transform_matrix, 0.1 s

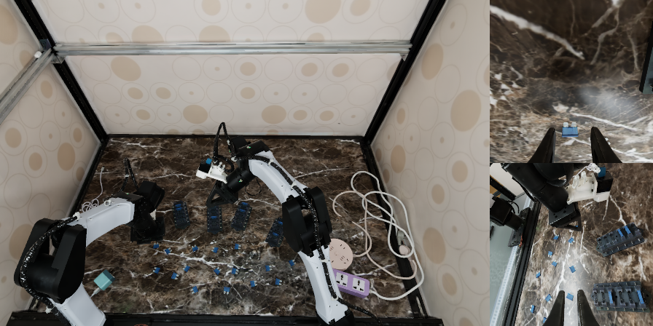R 352 28 161, -32 76 -57, 88 1 -48, 14. L 295 221 29, 3 -1 -100, 17 -99 2, 34. Camera -100 -74 929, 62 -1 -79, -2 -100 -1
right matrix: 0.359 0.876 -0.323 0.352 0.653 0.012 0.758 0.028 0.667 -0.483 -0.567 0.161; gripper: 0.014
left matrix: 0.985 0.167 0.033 0.295 0.167 -0.986 -0.011 0.221 0.031 0.016 -0.999 0.029; gripper: 0.034

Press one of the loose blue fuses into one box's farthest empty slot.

right matrix: 0.358 0.876 -0.323 0.352 0.653 0.012 0.757 0.028 0.667 -0.482 -0.568 0.161; gripper: 0.013
left matrix: 0.985 0.170 -0.011 0.291 0.170 -0.985 0.006 0.225 -0.009 -0.008 -1.000 0.016
